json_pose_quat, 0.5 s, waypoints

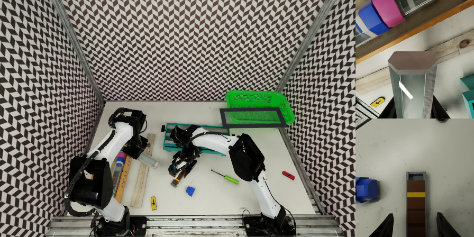R 221 60 46, -39 25 -89, 56 83 -1, 51. L 276 258 127, 2 2 -100, 86 -50 1, 37. Camera -129 80 883, 63 -1 -77, -1 -100 1
{"right": {"position": [0.221, 0.060, 0.046], "rotation": [0.229, -0.283, -0.929, -0.065], "gripper": 0.051}, "left": {"position": [0.276, 0.258, 0.127], "rotation": [0.004, -0.867, -0.498, -0.017], "gripper": 0.037}}

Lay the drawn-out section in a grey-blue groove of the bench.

{"right": {"position": [0.222, 0.061, 0.022], "rotation": [0.226, -0.282, -0.930, -0.068], "gripper": 0.050}, "left": {"rotation": [0.005, -0.866, -0.499, -0.017], "gripper": 0.025}}
